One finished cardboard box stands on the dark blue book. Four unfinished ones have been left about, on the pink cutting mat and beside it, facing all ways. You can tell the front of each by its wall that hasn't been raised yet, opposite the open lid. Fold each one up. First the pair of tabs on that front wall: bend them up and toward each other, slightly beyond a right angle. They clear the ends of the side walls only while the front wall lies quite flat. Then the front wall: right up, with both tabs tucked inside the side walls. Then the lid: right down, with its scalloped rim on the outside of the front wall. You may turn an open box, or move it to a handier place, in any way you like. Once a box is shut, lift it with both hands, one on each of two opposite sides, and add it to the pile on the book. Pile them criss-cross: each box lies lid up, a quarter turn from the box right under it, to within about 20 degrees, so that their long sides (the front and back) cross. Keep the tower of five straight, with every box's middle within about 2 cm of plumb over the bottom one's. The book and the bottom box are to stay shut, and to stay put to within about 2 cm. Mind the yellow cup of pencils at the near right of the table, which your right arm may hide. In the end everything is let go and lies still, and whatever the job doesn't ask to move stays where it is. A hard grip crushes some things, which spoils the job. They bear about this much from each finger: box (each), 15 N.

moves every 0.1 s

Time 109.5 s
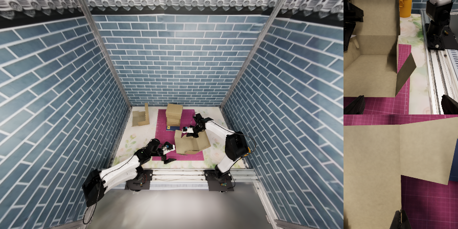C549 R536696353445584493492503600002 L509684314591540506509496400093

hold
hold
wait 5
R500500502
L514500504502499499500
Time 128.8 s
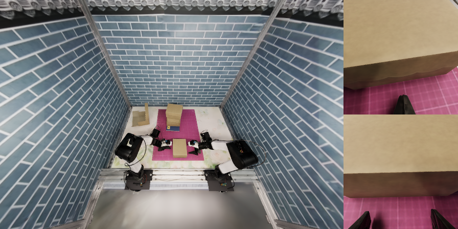C549 R540714332419558499502504600071 L500715334582554483482496402001

R499497501
R499497501
R499497501
R499497500
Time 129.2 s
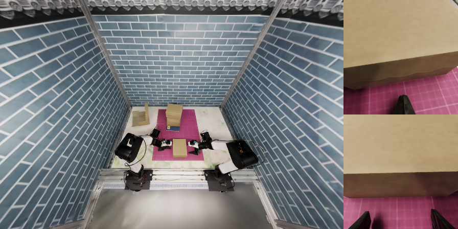C549 R540714332419558500502503600071 L500715334582554483482496402001

R499497500
R499498500
R499497500
R499497500
R500498500
R500498500
R493498500500501501500 L507500500500499501500
R487497501500502500500 L514501500500498501500
R484499500 L518501501
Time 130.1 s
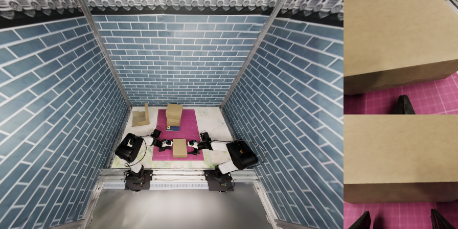C549 R537714331418557499501504600071 L502715333582553481481495402001

R485501502 L517501503501498502500
R490503504500503499500 L512501507502498502500
R493503504 L508502507502498502500
R494500504501500500500 L508499507503500500500
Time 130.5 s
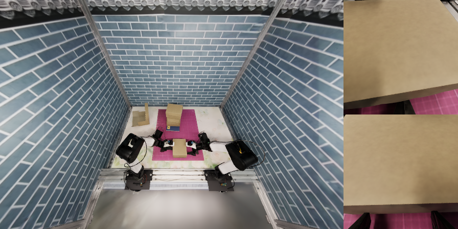C549 R534714330418557499502506600071 L505715332582554481482493402001

R493497503502498502500 L509496506504501498500
R492489502502497503500 L511488506505502497500
R491483501501496503500 L512480505505503496500
R490475500501496504500 L512473504503503496500
